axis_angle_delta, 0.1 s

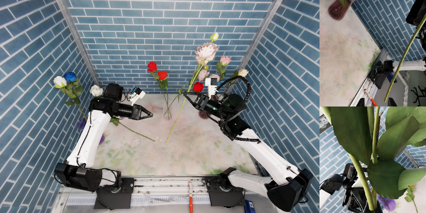R 281 -61 462, 48 86 16, 70 -27 -66, 3. L 235 112 370, 7 -92 -38, -55 -35 76, 26. Camera -145 73 876, 65 -2 -76, -1 -100 1

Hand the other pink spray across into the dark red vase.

right position: 1.6 -2.7 -0.4; rotation: -0.63 -0.18 -0.76 10.8; gripper: 0.0
left position: 1.0 1.3 -2.2; rotation: 0.46 0.55 0.69 10.8; gripper: 2.6
